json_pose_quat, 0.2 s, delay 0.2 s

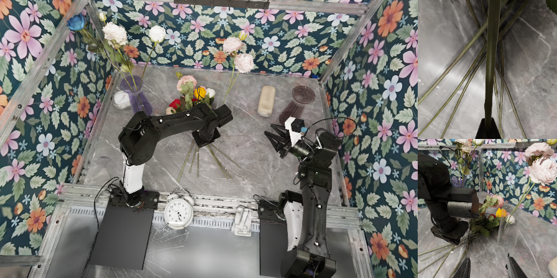R 219 -199 278, 61 78 -11, 79 -61 0, 35. L 258 36 75, 13 6 -99, 51 -86 2, 3. Camera -183 -6 946, 46 3 -89, 8 -100 1
{"right": {"position": [0.219, -0.199, 0.278], "rotation": [0.295, -0.669, -0.325, -0.600], "gripper": 0.035}, "left": {"position": [0.258, 0.036, 0.075], "rotation": [0.009, -0.961, -0.265, -0.071], "gripper": 0.003}}

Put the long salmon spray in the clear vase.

{"right": {"gripper": 0.034}, "left": {"position": [0.264, 0.041, 0.174], "rotation": [-0.028, -0.933, -0.280, -0.223], "gripper": 0.000}}
